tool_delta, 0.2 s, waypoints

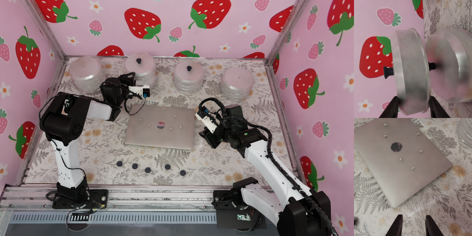R 121 765 379, -49 75 45, 67 0 74, 30. L -193 785 668, 30 23 93, -7 97 -22, 41. Camera 891, 1 87 50, 100 -2 0

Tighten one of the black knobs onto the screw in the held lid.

R499499500499500500499 L499538510504500501489
